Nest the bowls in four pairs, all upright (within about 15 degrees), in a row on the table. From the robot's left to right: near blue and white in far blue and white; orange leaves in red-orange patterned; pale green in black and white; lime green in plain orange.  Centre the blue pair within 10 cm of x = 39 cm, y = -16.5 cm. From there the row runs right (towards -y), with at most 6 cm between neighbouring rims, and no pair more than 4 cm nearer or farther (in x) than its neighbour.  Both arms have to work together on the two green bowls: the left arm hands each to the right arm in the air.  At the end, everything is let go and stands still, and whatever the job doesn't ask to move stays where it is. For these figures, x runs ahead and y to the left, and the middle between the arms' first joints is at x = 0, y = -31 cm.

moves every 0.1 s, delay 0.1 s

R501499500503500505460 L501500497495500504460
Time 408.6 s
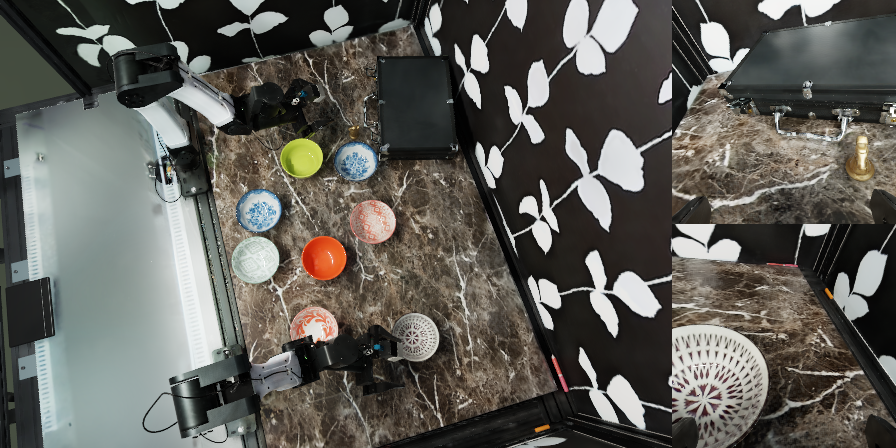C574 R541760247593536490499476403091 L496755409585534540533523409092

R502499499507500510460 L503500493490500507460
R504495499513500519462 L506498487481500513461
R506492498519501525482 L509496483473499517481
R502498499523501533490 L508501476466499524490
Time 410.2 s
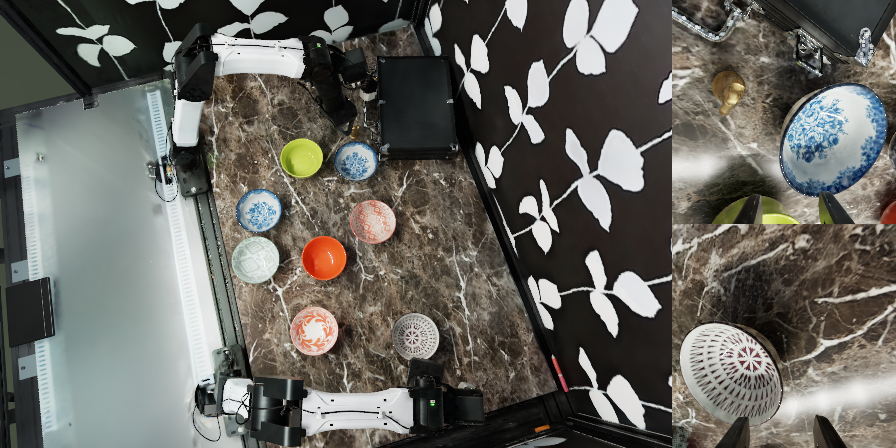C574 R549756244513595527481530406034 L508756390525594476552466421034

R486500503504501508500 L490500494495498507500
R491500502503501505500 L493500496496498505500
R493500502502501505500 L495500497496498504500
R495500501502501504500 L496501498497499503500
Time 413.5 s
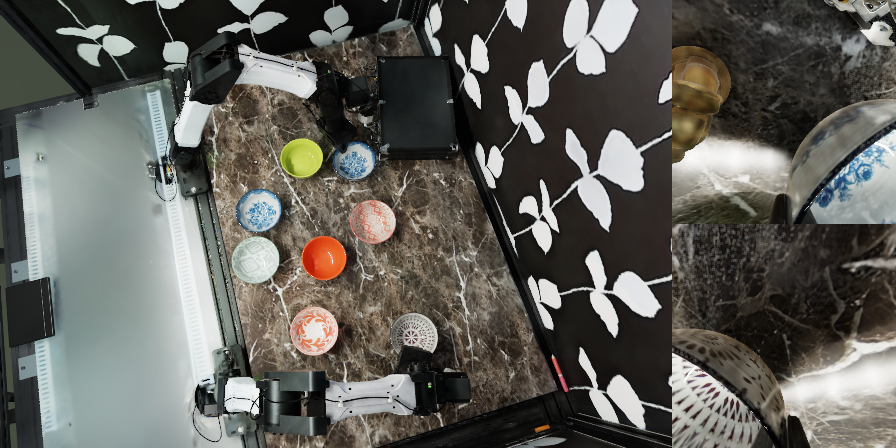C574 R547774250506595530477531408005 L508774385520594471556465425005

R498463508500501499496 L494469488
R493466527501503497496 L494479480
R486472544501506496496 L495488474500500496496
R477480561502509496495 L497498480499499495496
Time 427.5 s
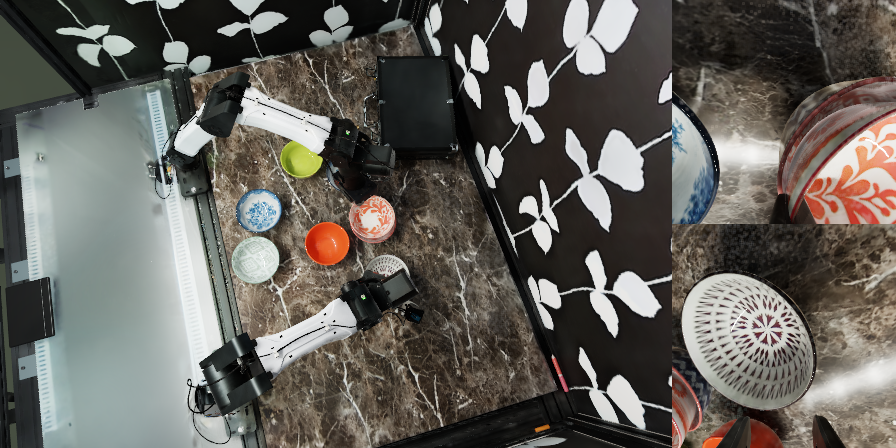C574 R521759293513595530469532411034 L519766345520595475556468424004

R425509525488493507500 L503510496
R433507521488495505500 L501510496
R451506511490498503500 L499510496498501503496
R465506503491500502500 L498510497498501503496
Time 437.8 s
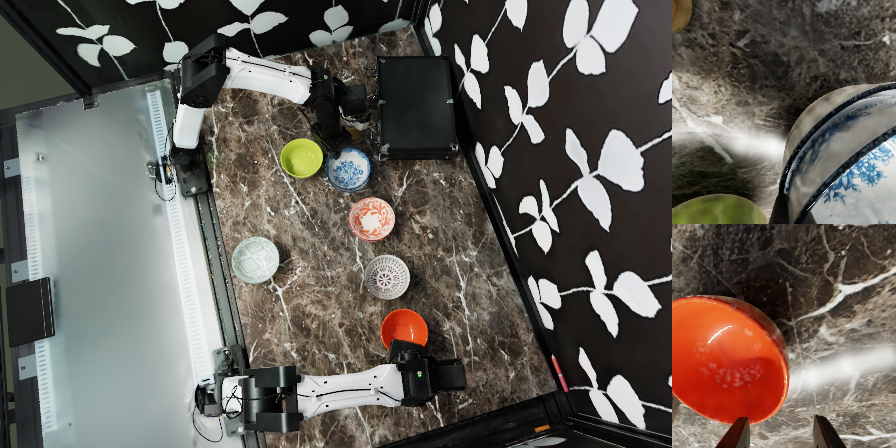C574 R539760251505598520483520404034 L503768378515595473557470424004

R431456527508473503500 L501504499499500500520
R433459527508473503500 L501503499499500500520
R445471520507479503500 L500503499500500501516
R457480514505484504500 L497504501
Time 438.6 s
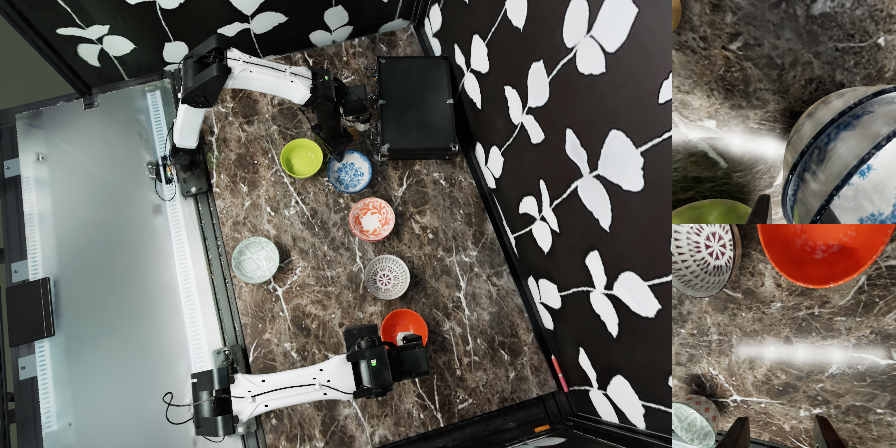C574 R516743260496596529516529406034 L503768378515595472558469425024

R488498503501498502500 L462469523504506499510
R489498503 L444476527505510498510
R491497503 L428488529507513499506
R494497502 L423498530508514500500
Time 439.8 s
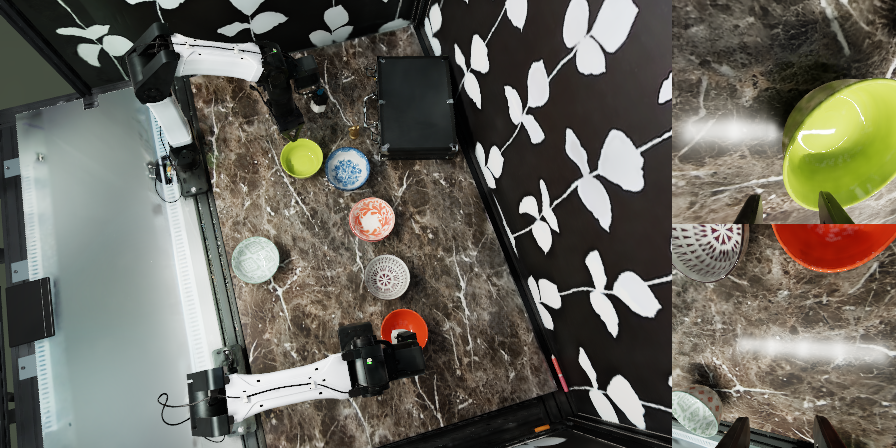C574 R513742261494595530517531406034 L474764391511596475544473414034

L497493502
L497495501
L498498500
hold
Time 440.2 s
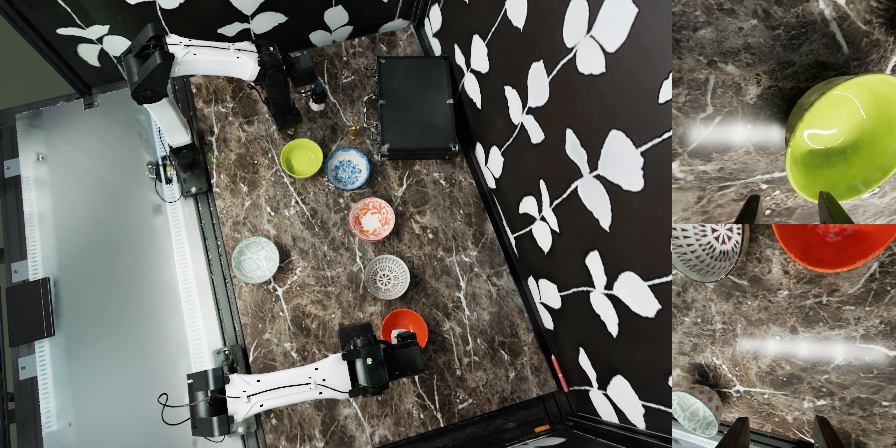C574 R513742261494595530517531406034 L473763392512597477542474413034

hold
hold
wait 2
R498501507 L502505498
R496502514 L502511497
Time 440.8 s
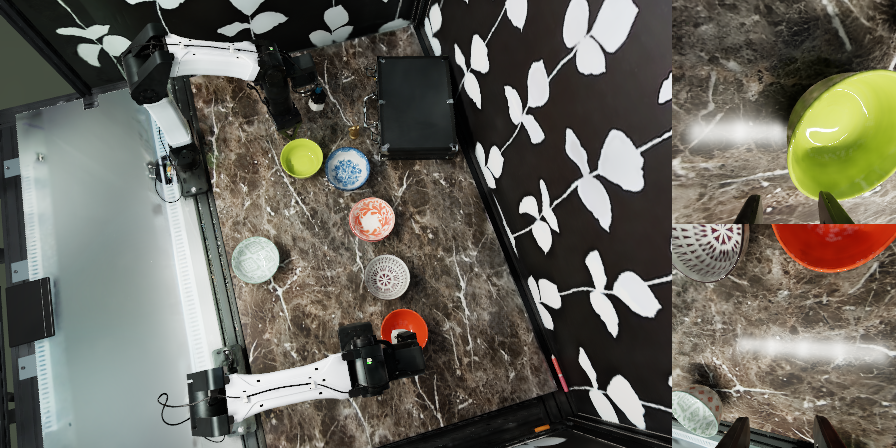C574 R513742261494595530518531406034 L473763392511597477543475413034

R491504532497501499500 L502523494
R488504545495502499500 L502535491
R487504554494503498500 L503536490
R489504554493506497500 L506532493
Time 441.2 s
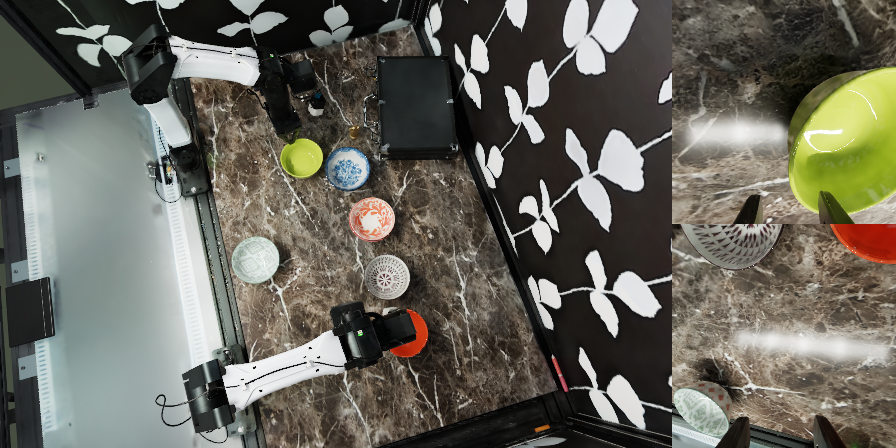C574 R508744273491596528522529407034 L472768390511597477541474413034

R496504540494508497500 L508521498500497499500
R503503528495509497500 L507513500500497499500
R510503513496509497500 L504509500
R512503504497508497500 L501508499
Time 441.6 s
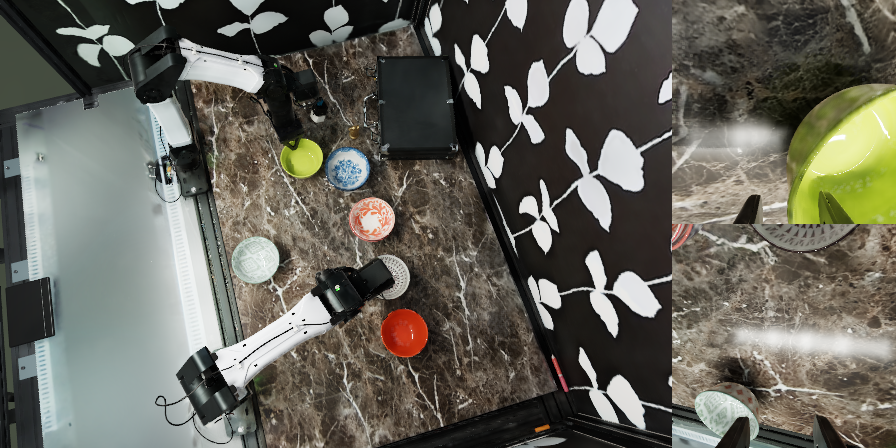C574 R502744287491597524523525406034 L474772389513597477541474413034

R511502501498505497500 L500509498
R510502501498504498500 L499509498
R509502501498503498500 L498508498500499501466
R509502501498502498500 L498505499500499501466
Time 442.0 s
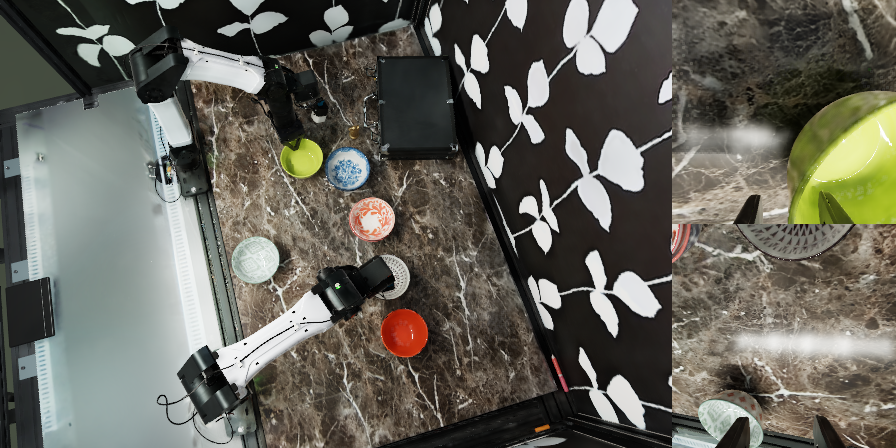C574 R503744287493597523518524405034 L474774389512597477543474413014

R507502501 L500502500500500500486
R505501501 L498501501
R503500500 L498501501
L498501500
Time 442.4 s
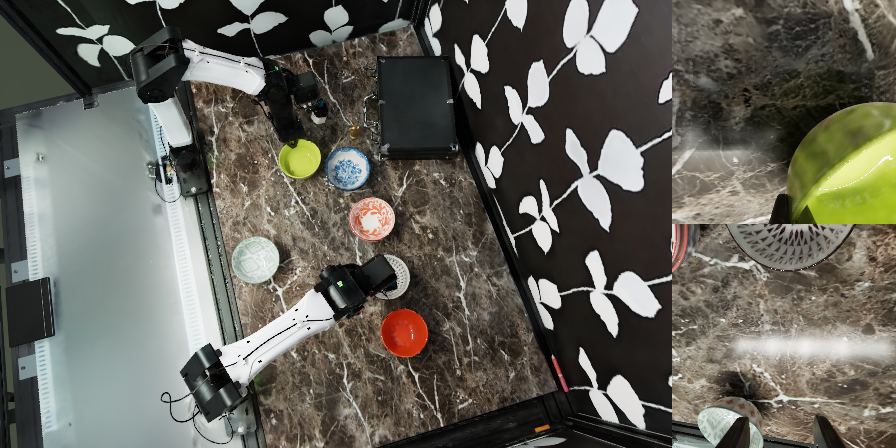C574 R505745287495597522518522404034 L474774389513596477543474414004

L498492500
L498482500
L501458492
L505434485
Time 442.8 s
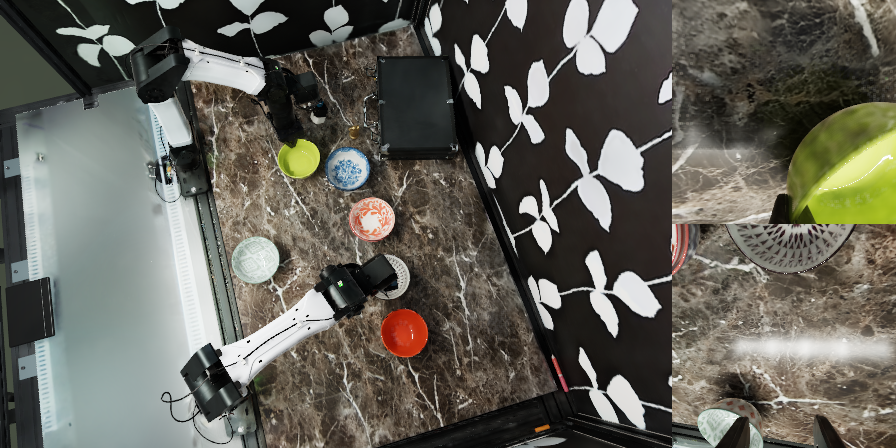C574 R505745287495598521518522404034 L473773389510597477544475413004

L515425464500501497496
L517429445500501498496
L515455427
L515475420498498503496
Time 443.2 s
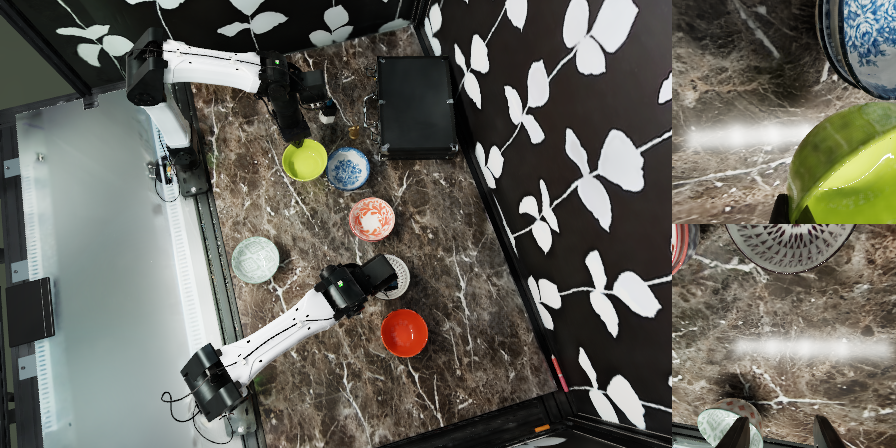C574 R505745287495598521518522404034 L481752373513597478536475410004

L519490420498495503496
L525495421499494502496
L531495421499494499496
L535495419498494497496
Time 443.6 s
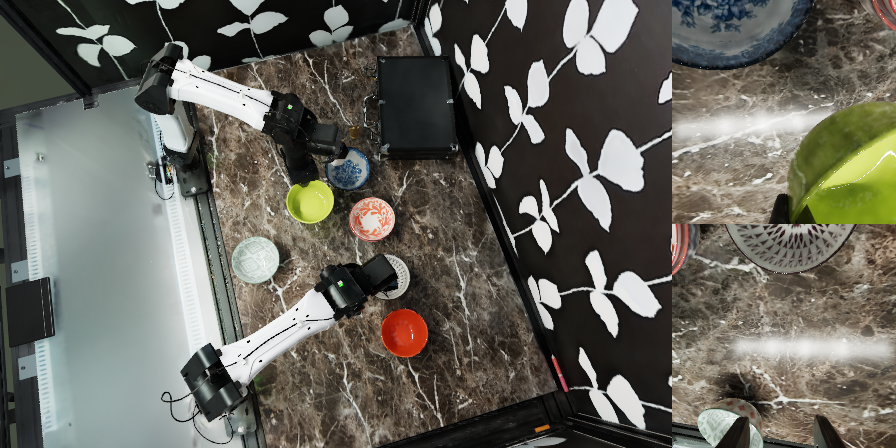C574 R505745287495598521518522404034 L486753345506597478534477409004

L534501422498494497496
L533507426498494497496
L527506445498494497496
L522502461498495497496
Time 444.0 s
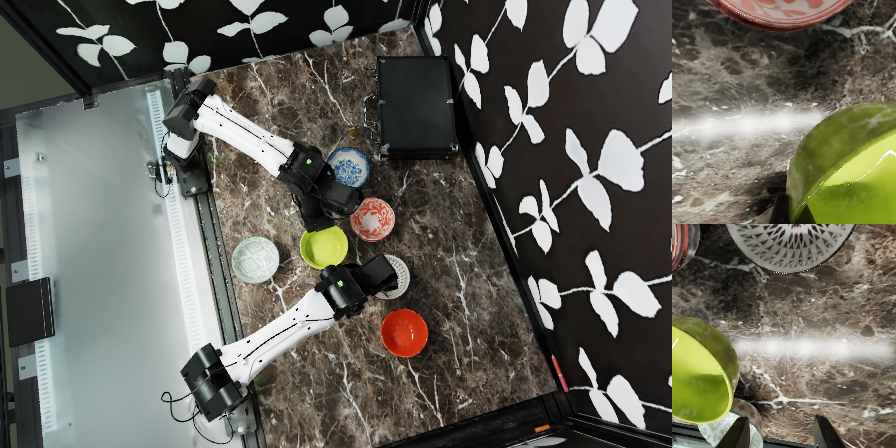C574 R505745287495598521518522404034 L494758320506597478534477409004

L515494480498495496496
L512489491498496496496
L508489497498497496496
L508489498498498497496
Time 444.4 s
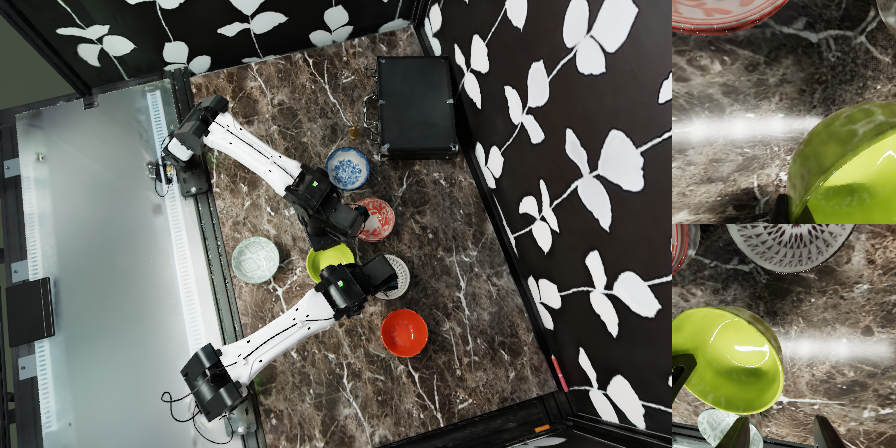C574 R505745287495598521518522404034 L496760316507597478536477409004

L508489497498498497496
L507489497498499497496
L506490497498499497496
L503495499
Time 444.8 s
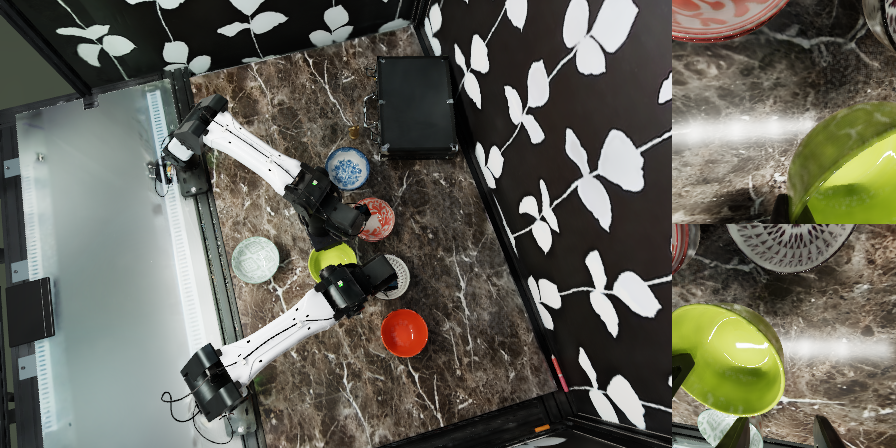C574 R505745287495598521518522404034 L498758315509597477536475410004

L501496500
L501497500
L500497500
L500497500
L500497500
L500497500
L500497500
L500497500
L500497500
L500497500
L500497500
L500498500
L500498500
L500498500
L500498500
hold
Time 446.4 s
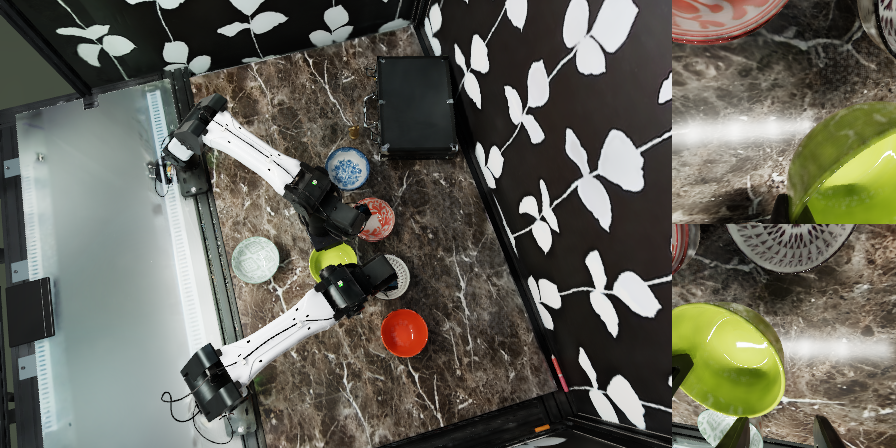C574 R505745287495598521518522404034 L498758315509597477537475410004

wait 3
R499507502
R498513503
R496527506
R493538508
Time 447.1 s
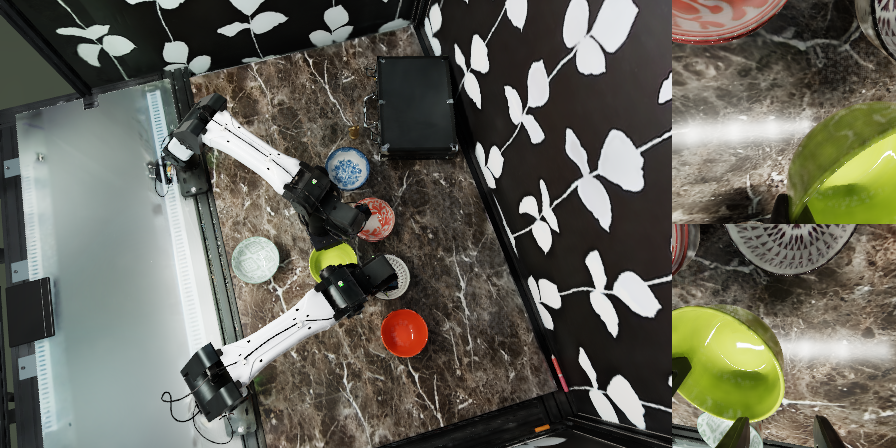C574 R505747287495598521518522404034 L498757315510597477536475410004

R495536510
R499529510
R504516509502502497500
R503509506502502498500
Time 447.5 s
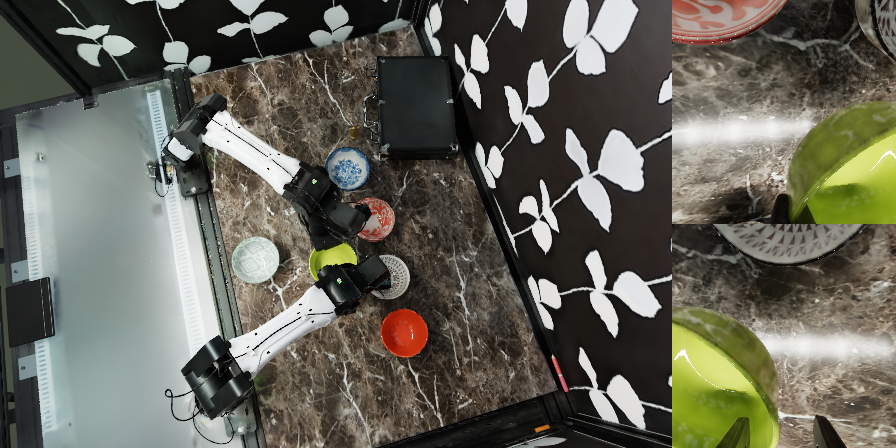C574 R503757289494598521519522404034 L498757315510597477536475410004

R501505504
R499505502
R497505501
R497505500
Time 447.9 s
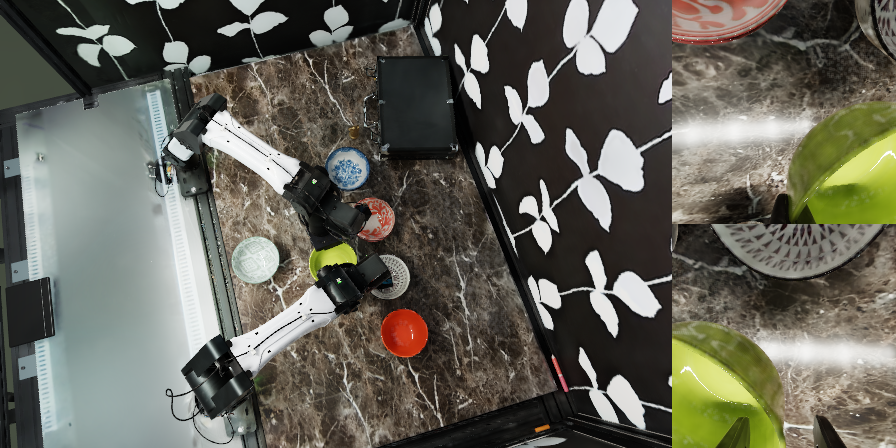C574 R504757290496597522518523404034 L498757315510597477536475410004

R497504500500501501466
R498502500500500500466
R499501500500500500487
hold
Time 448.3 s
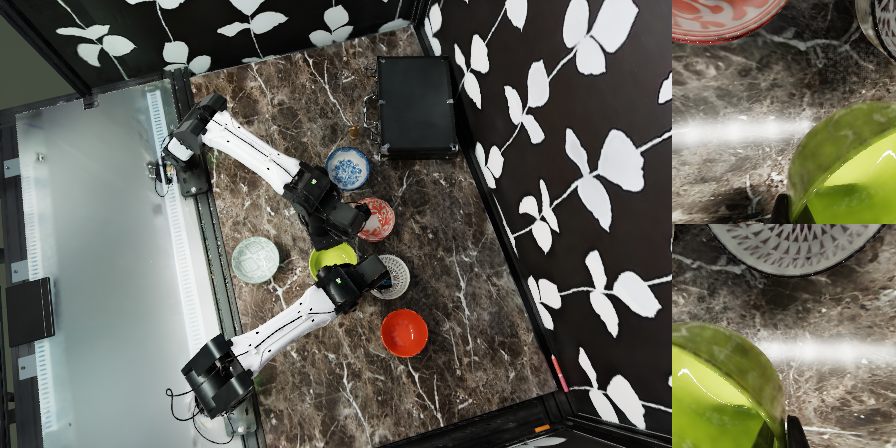C574 R504758291495597523516523404005 L498757315510597477537475410004

R499501498
R499501498
R499500499
R499500498
R499500498 L500500500500500500531
L500500500500500500531
L500500500500500500521
R500498501
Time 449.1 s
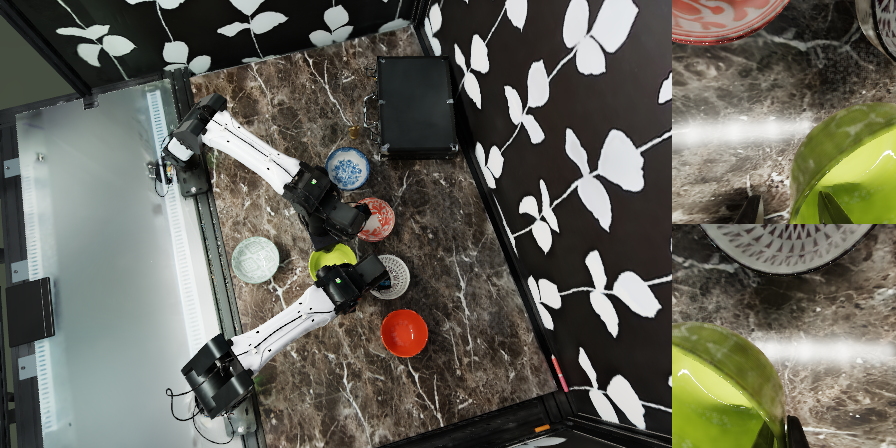C574 R504759289495598520517521404005 L498757315510597477537475410034

R501498502
R501498503
R501498502 L499492502
R501498502 L499485504
R501498503 L493471507
R501498503 L486459510
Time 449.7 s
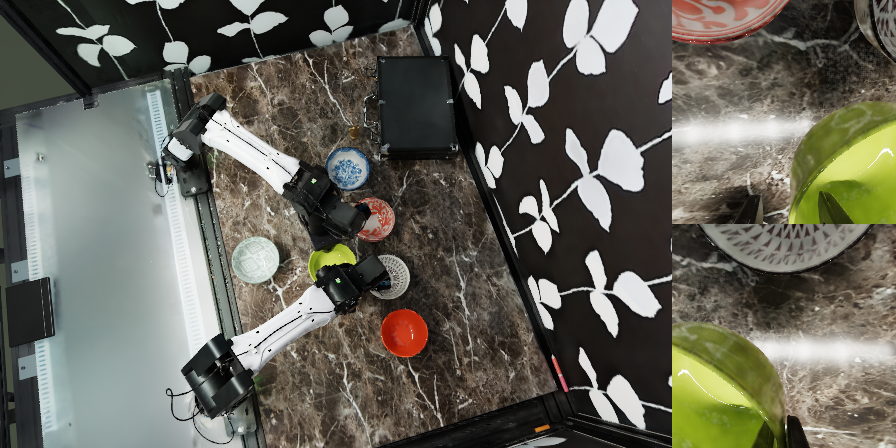C574 R503759289495598520517521404005 L498755315510597477537475411034

R505494498501502500496 L463463513499499500500
R509490493501503500496 L442472513498498500500
R522482480501508499496 L423490514498497501500
R534477467500512499496 L419501508498497501500
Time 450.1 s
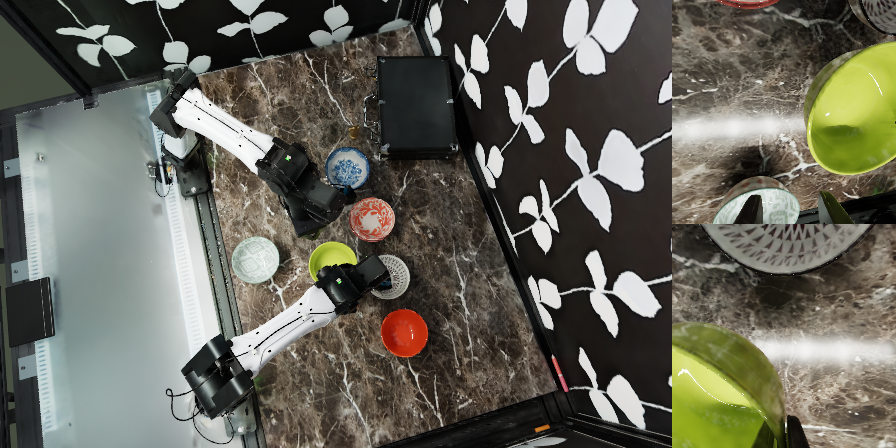C574 R505757288495598521515522404005 L482743321511596475537473411034

R545479453500515500496 L426518504497496499500
R549485446499516501496 L434530503496494498500
R549499443498516502496 L446543504496493498500
R548507443498515503496 L457549501496492497500
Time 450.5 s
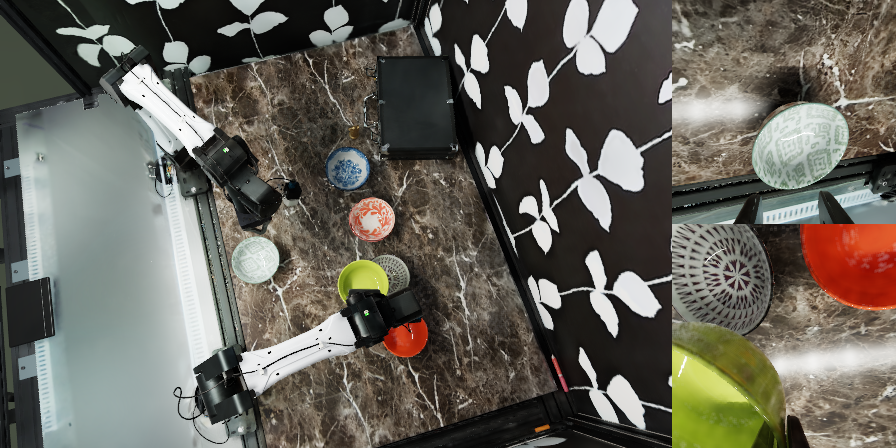C574 R521750274502597523498523403005 L457748324510596473537471412034

R544512448499513502496 L476540497496492496500
R543513452500512501496 L488530495496493496500
R531511466501509501496 L502514492496494496500
R523508477501506500496 L506506493497496496500
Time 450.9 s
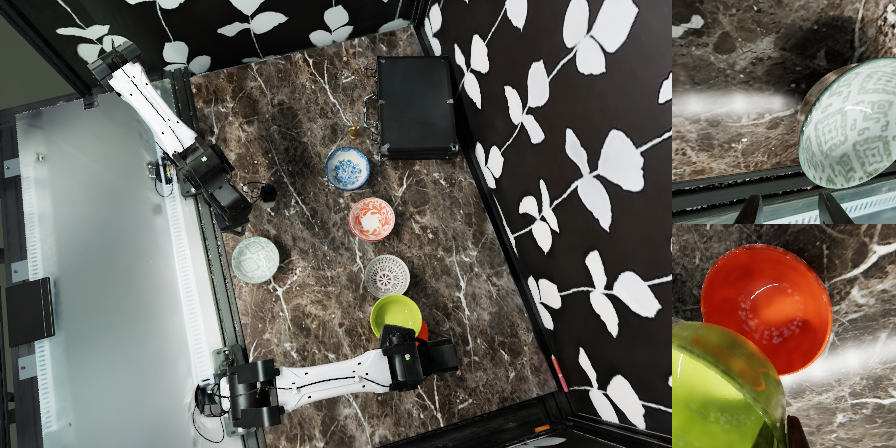C574 R537754255504598521479521405005 L445761325512595471541468414034

R512504490 L506503495499497497500
R506501497 L504505498
R504500500 L502506500
R504500500 L501506501
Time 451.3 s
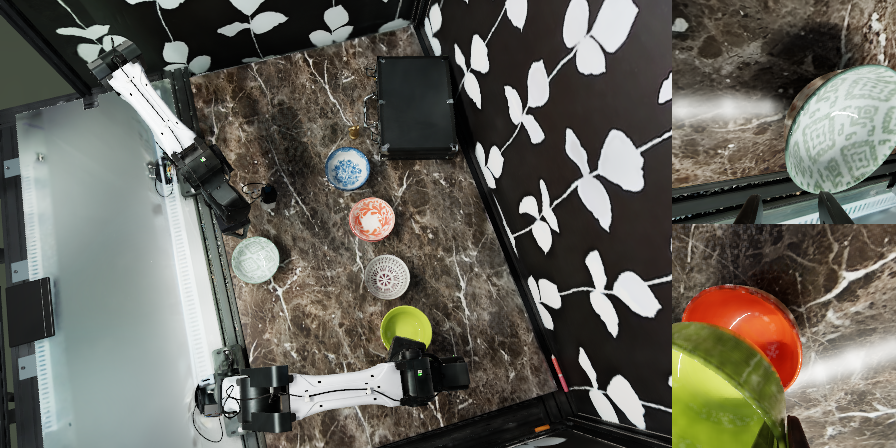C574 R539755252504598521477521405005 L446760324515594469541465416034

R504500500 L500506501
R504500500 L500505501
R502501500 L500504501
L500503501
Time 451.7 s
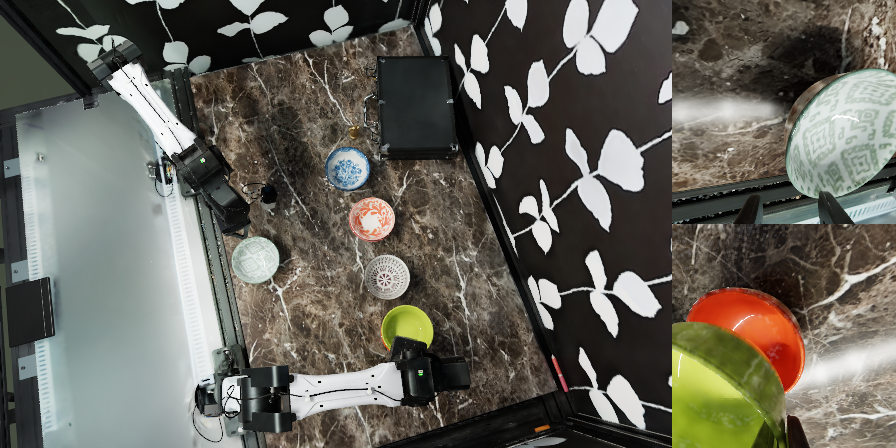C574 R540755252504598521477522405005 L446761324516594469542465416034

L499503501
L499502500
hold
hold
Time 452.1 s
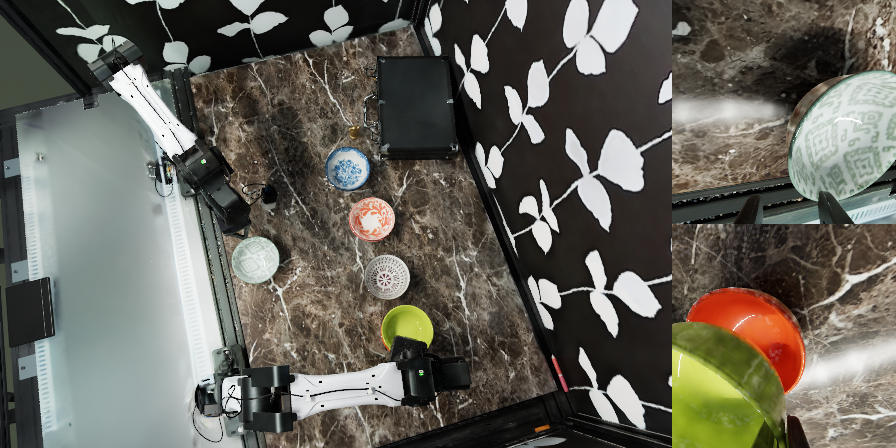C574 R540755252504598522477522405005 L446761324516594470542466416034

hold
hold
R501507500 L500505498
R502514500501500501496 L501511495
R502527499 L502522490
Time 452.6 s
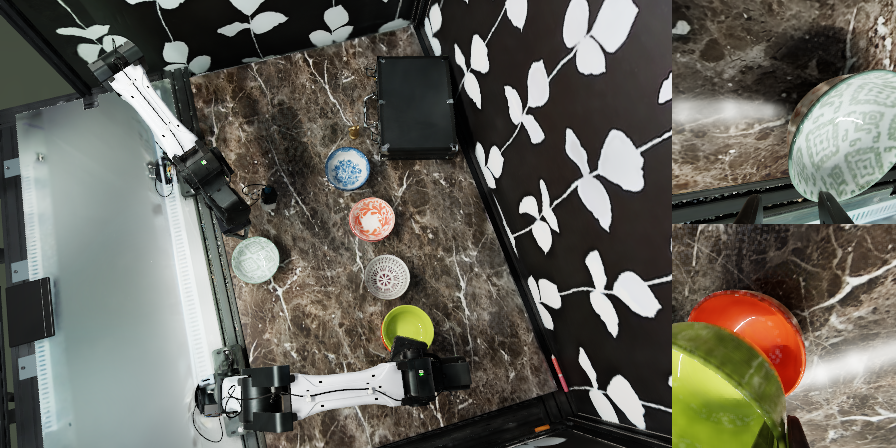C574 R541756253505597522478523405005 L446763324515594470542467416034

R500538498502500504496 L504530485
R499537498501500503496 L506527485
R500529499 L508521486497499498500
R500516500 L508508489496499497500
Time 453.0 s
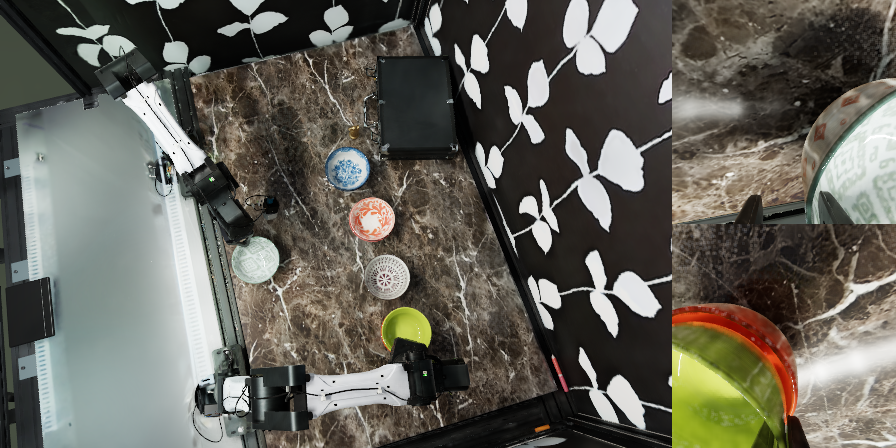C574 R541767252501597523477522405005 L446773321513595473542470415034

R501507500 L507501492497499497500
R500503500 L504498495
R498503500 L503499497
R497503500 L502499498
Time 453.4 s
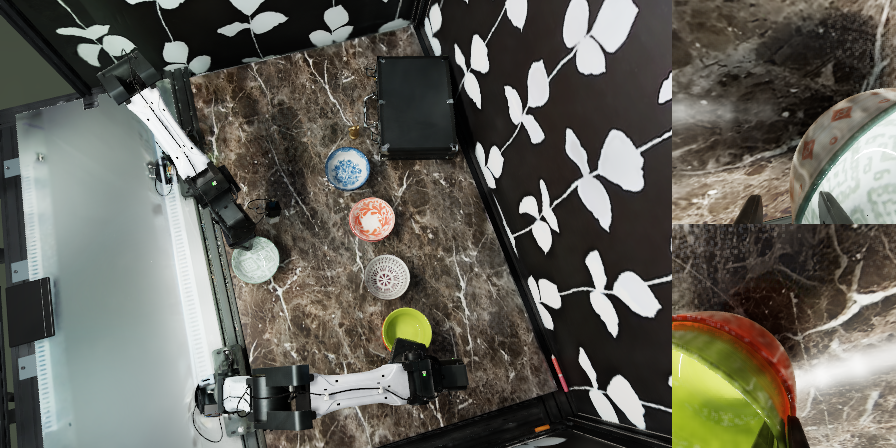C574 R542767252503597523477523405005 L447773319515594471542467415034

R496503500 L502499499
R496503500500500502520 L501499499500500500466
R497502500500500501520 L501499499500500500466
R498500500500500501515 L501499499500500500486
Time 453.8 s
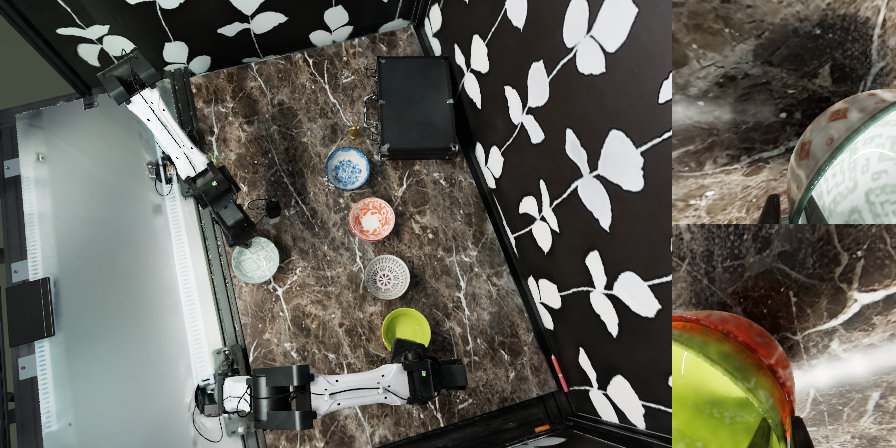C574 R542768252503597523477523405023 L447773319516594471542467416005

R498501499
R498501499
R498501499
R498494497
R498487496
R496473494 L500490499
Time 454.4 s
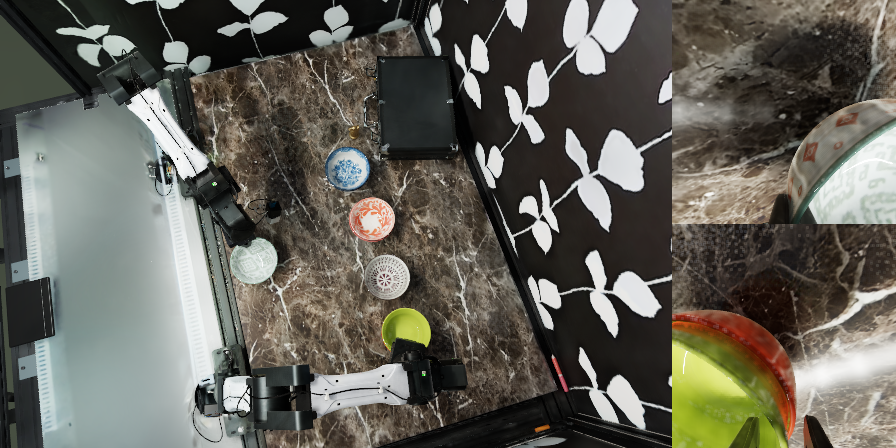C574 R541768252502597523477523405024 L447773319516594471542467416005

R495460494500499499500 L500481499
R481458508501494498511 L509470497
R466459521502490497511 L518461494497501499496
R450462535503485497506 L542463488497502498496
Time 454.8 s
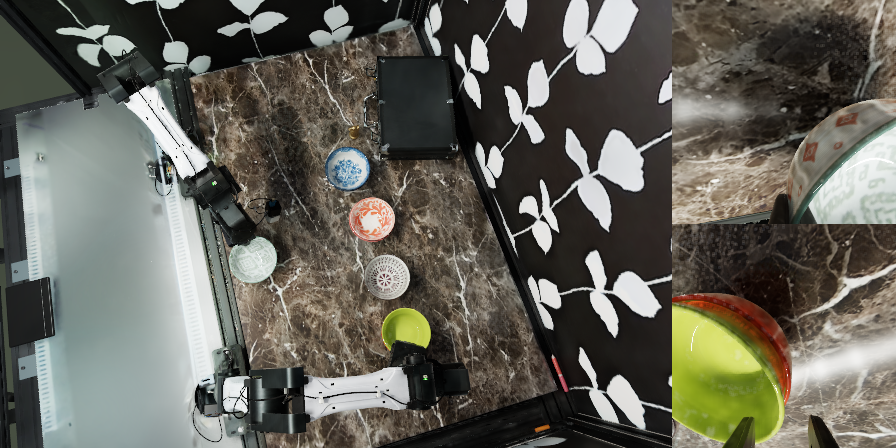C574 R539761251501597523478523405031 L448770319514595473543470415005

R440466547503481498500 L561471487497504499496
R437470550504480499500 L575480486499505500496
R438471549504480498500 L578483485499508500496
R443473543504483498500 L573481484498509500496
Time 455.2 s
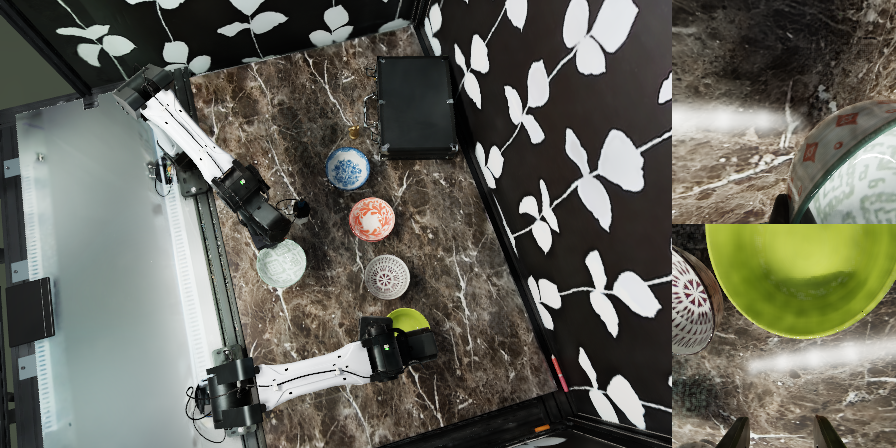C574 R521752266498597526498526403034 L469762315516595473544469416005

R447474539504485498500 L569479483497510500496
R460480528504490499500 L550483488497509500496
R471485519503494500500 L532487492498508501496
R484490509 L510492498498506502496
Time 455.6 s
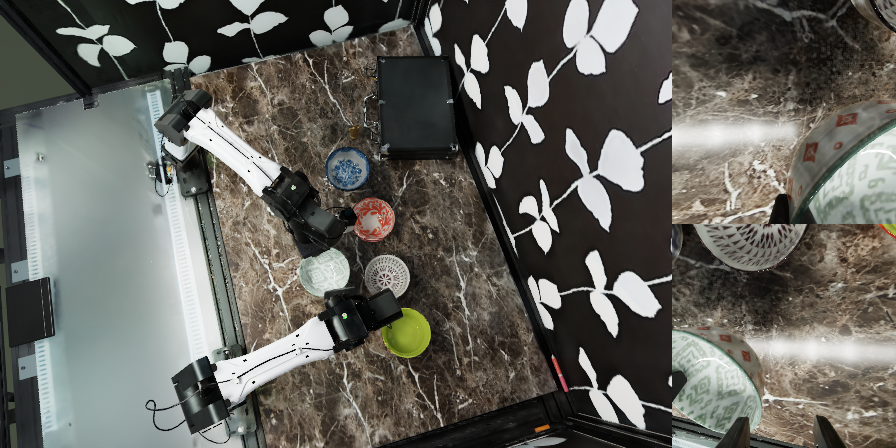C574 R505746279494595529518530406034 L494757310517594472539467414005

R491493504 L501494499498505503496
R494493502 L498494499497503502496
R495493502 L501493499497502500496
R495493502 L503493498496502499496
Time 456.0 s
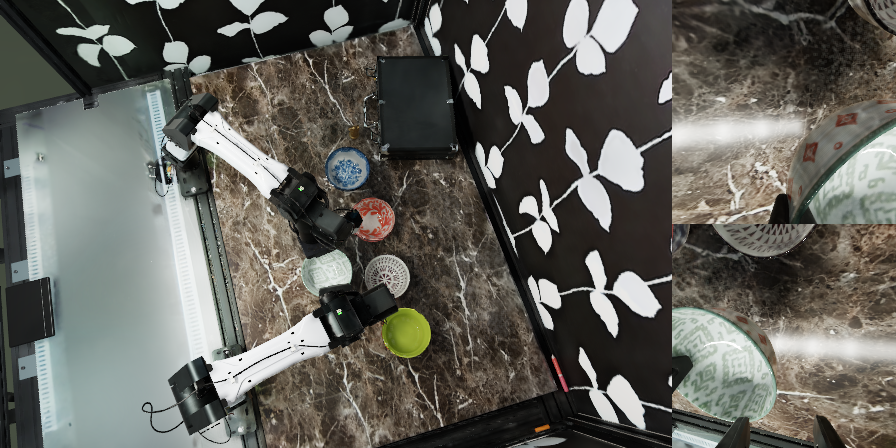C574 R504746279493595529517530406034 L494758310512595473537470412005

R495493502 L504492497496501499496
R496494501 L504492497496501499496
R498496500 L503493497497501499496
L502496498
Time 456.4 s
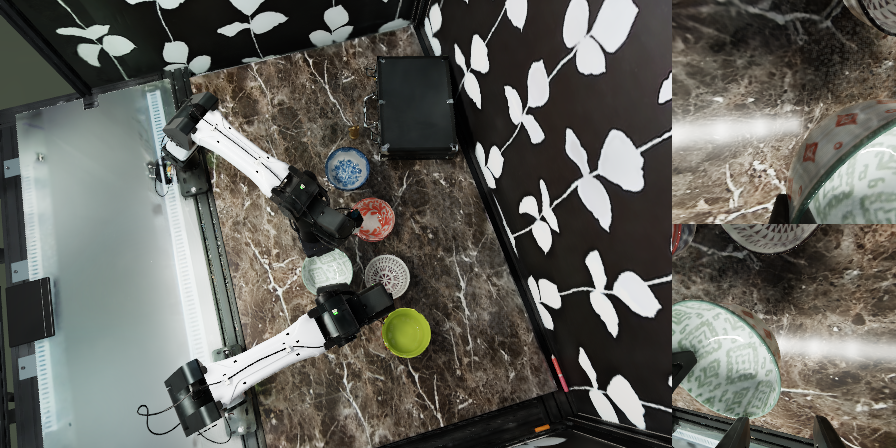C574 R503744280494595530517531406034 L494756310512595470536468413005

L501497499
L501498499
hold
hold
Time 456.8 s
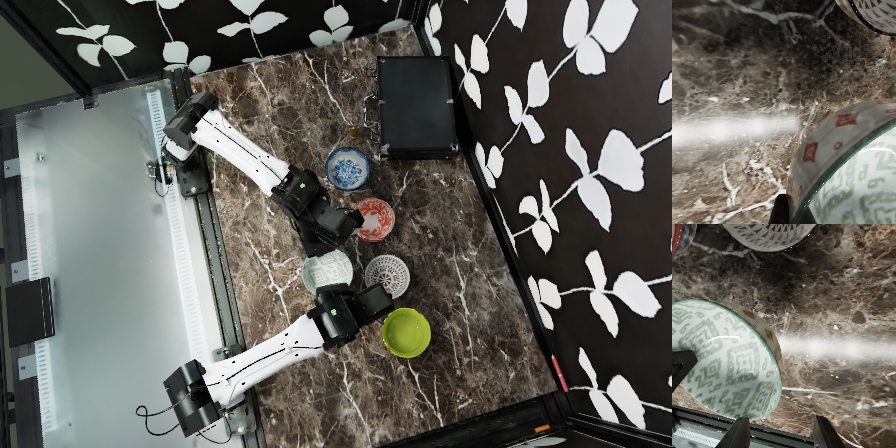C574 R502744280494595530517531406034 L494756309512594469536467413005

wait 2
R499506503
R498512505
R496524509
R497530513
R501528513
R505522512502501496500
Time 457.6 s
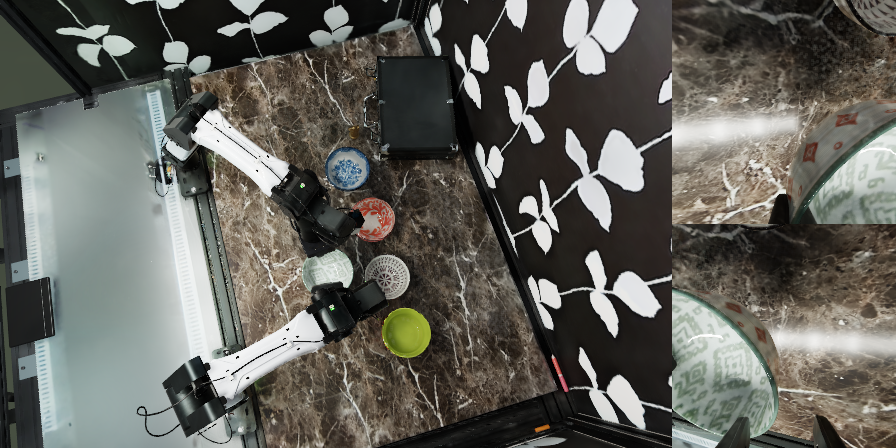C574 R498751281490595528517530406034 L494756309512594469536467413005

R509512509502501496500
R509506506501501496500
R508503505
R506503503
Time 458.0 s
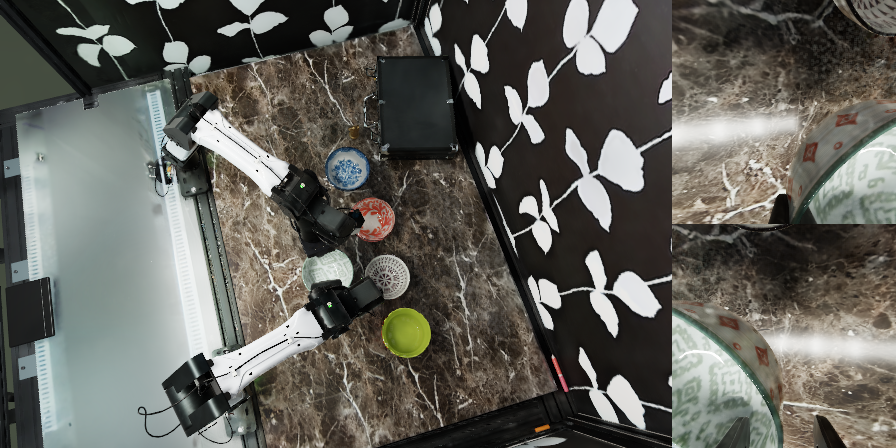C574 R499755284493595530517531406034 L494756309512594469536467413005

R505503502
R505503501
R504503500499500499466
R503503500499500500466
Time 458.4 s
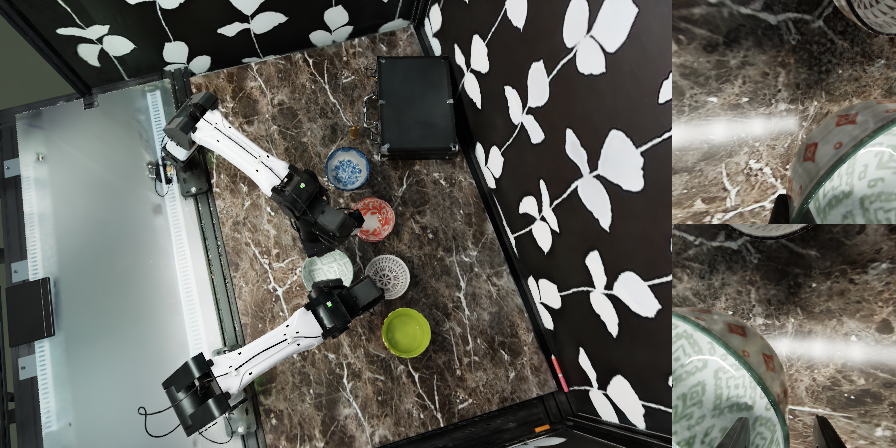C574 R500755284494595531517531407024 L494756309512594469536467413005

R502503499499500500486
R500501499500498500495
R499501499499498500495
R500501499499498500495
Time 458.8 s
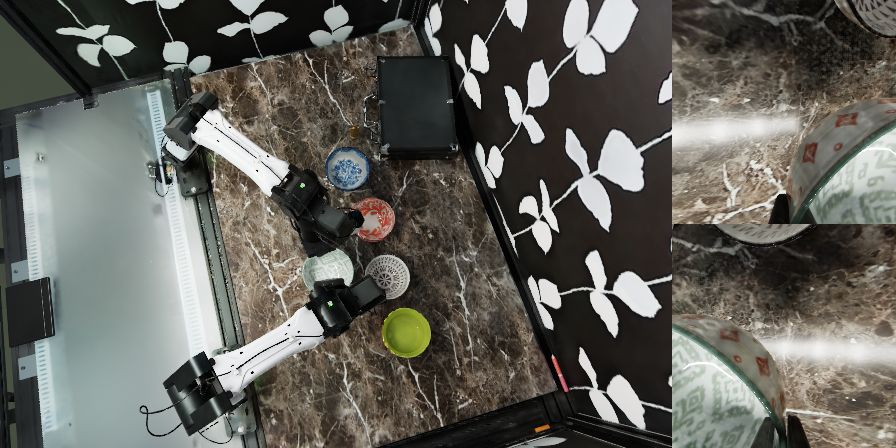C574 R500755284494595531515531406005 L494756309512595470536467413005

hold
hold
L500499499500500499530
L500499499500501499530
R498499499 L500500500500500499521
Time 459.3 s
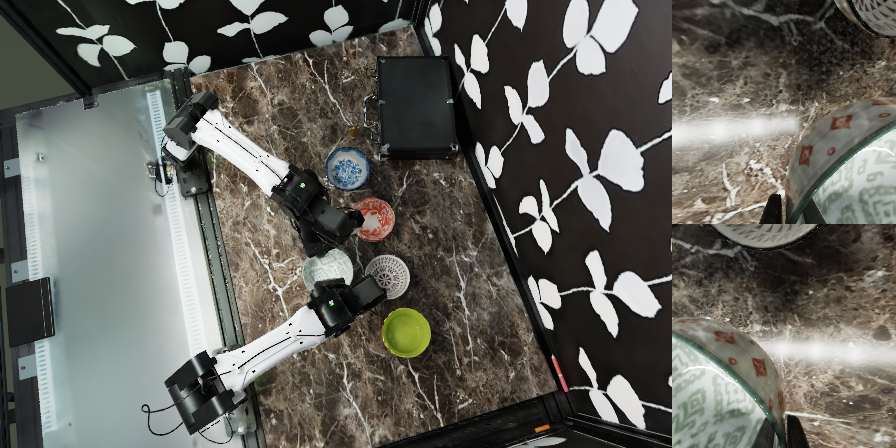C574 R501756284494596529517530406005 L495756309513594469536467413022

R499496502 L497502502
R500495503503502499496 L495503503
R501495503503503499496 L495503503
R501495503503503499496 L494495506
R500495503503502499496 L493488508
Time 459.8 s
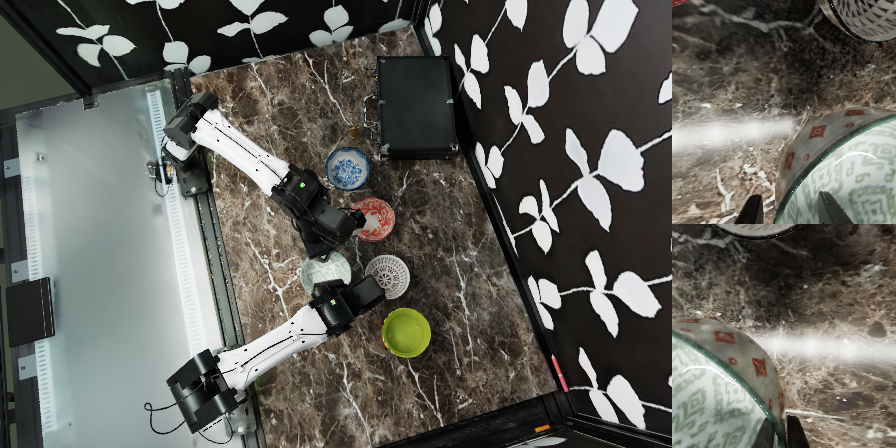C574 R500757283493596527518528406005 L496755309514594468535465413033

R500496503503502499496 L490474514
R500497503 L490462518
R504495502501503500496 L485466530
R508492502500506500496 L479476541
